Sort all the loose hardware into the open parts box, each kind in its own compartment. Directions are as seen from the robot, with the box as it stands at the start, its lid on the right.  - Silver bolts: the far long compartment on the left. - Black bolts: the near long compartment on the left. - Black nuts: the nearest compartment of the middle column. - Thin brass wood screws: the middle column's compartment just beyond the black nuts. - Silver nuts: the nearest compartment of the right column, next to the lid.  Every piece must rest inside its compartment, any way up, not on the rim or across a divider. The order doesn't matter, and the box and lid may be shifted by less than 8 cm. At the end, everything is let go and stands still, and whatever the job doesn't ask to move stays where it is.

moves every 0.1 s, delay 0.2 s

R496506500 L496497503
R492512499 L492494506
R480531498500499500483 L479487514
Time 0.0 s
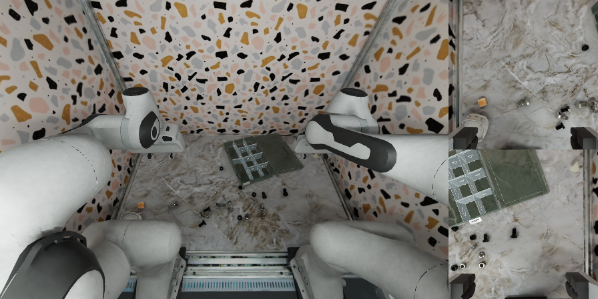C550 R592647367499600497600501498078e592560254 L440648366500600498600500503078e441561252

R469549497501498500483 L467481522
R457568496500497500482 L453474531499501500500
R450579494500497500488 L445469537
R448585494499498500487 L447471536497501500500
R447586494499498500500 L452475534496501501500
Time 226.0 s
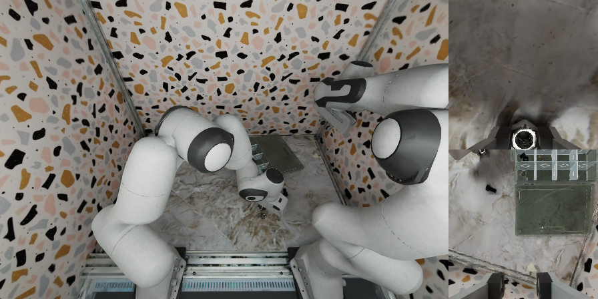C550 R618647412500600500467500594027e592555302 L550723347500600500582500443021e482581331

L501501500500500500492
L501494501
L501488503500501500490
L504470517500506500490
L506454530500512500490
L509445553499520501490
L511443572499526502490
L513457584498531502490
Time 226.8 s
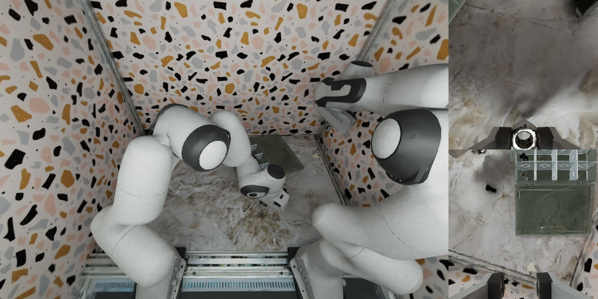C550 R618647412500600500467500594027e592555302 L552712357501600502574501433021e478579332

L516473588497533502490
L518489579495532501490
L521502571494529501490
L521509552493523500490
L519511538493517500490
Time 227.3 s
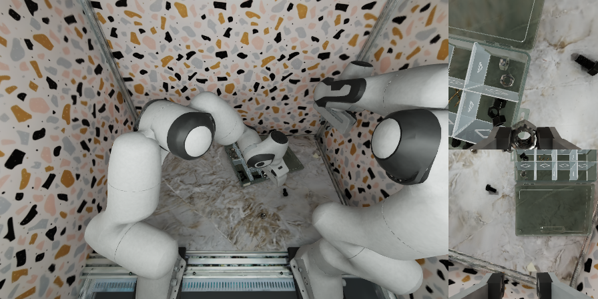C550 R618647412500600500467500594027e592555302 L555700387500600506544505410021e472580338

L515513522493511500490
L512512512494506500490
L509519506495504500490
L506525504496502500490
L505530504496502500490
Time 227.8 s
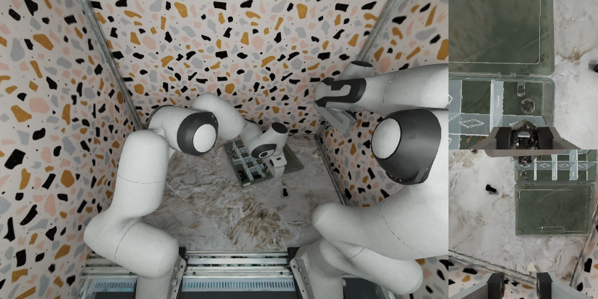C550 R618647412500600500467500594027e592555302 L558704394500600503535503406021e473587344

L505533505497502500490
L506529507
L507523507
L507515508
L507508508
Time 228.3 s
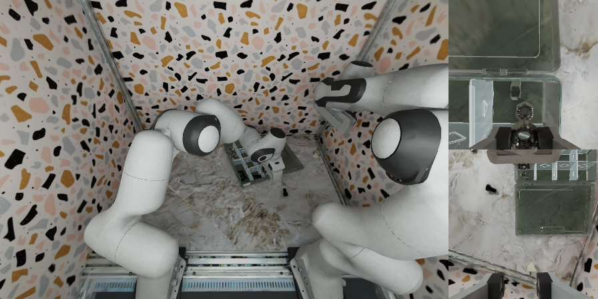C550 R618647412500600500467500594027e592555302 L558713393499600500534500406021e474592347

L507505508
L506503508
L504504506
L501504503
L500504501
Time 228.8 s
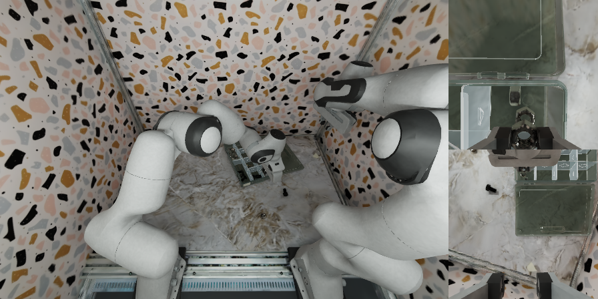C550 R618647412500600500467500594027e592555302 L559714394499600500534500406021e475594348

L499503500
hold
hold
hold
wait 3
L500500501500500499514
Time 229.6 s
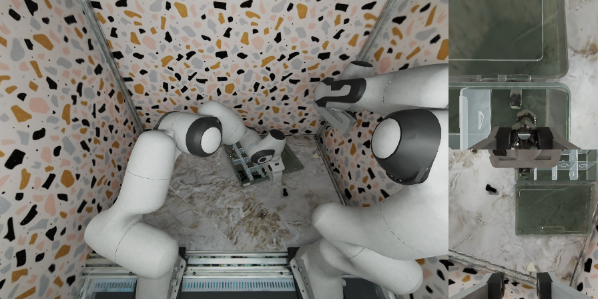C550 R618647412500600500467500594027e592555302 L559715394499600500533500406021e475595348

L500500501500500499506
hold
hold
L500500498
hold
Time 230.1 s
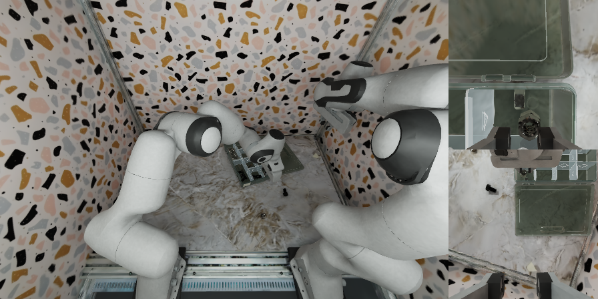C550 R618647412500600500467500594027e592555302 L559715394500600500533500406025e475595348

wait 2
L500493498
L499487498
L499475497
L497463497
L493463484500501501500
L489467471499501503500
